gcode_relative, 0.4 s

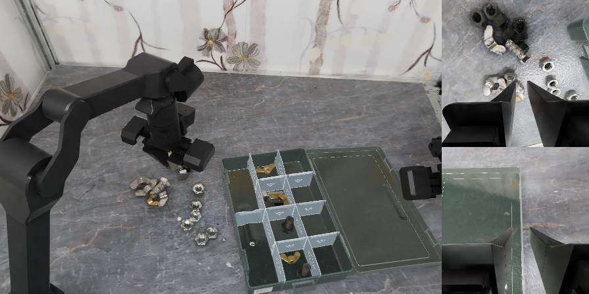R 345 -380 65, 47 24 -85, 24 -96 -14, 22. L 347 145 77, 0 0 -100, -37 -93 0, 15. Camera -120 2 701, 64 5 -76, 8 -100 0

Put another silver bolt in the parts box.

T1 G91 G1 X0.0 Y0.0 Z0.0 A0.0 B0.0 C0.0 S22.7
T2 G91 G1 X1.5 Y15.9 Z-0.8 A-0.1 B0.0 C-2.1 S15.7
